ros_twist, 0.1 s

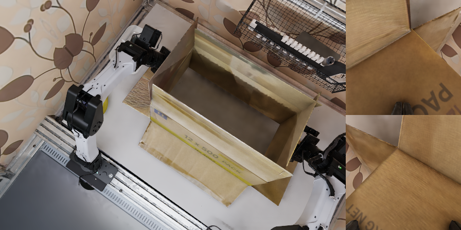R 476 -260 149, 35 61 -71, -90 0 -44, 91. L 481 215 147, 38 -62 -69, 87 -1 49, 0. Camera 157 21 1065, 17 12 -98, 54 -84 -1

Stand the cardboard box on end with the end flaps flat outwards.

right_twist: {linear: {x: 0.034, y: -0.004, z: -0.040}, angular: {x: -0.02, y: -0.09, z: -0.02}}
right_gripper: {position: 0.091}
left_twist: {linear: {x: 0.035, y: 0.005, z: -0.042}, angular: {x: 0.03, y: 0.02, z: 0.02}}
left_gripper: {position: 0.000}
